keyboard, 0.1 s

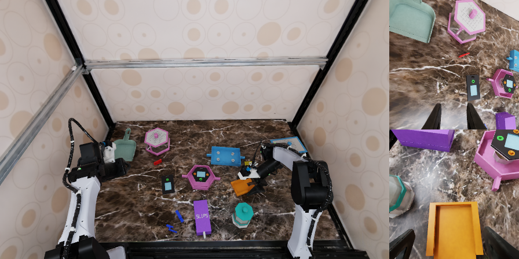R 223 849 423, -66 71 -24, -32 3 95, 87. L -297 709 435, 23 77 60, 92 -36 12, 29. Camera 907, -1 74 67, 100 1 0

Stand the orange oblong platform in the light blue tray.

R> a1 f2 L> x1
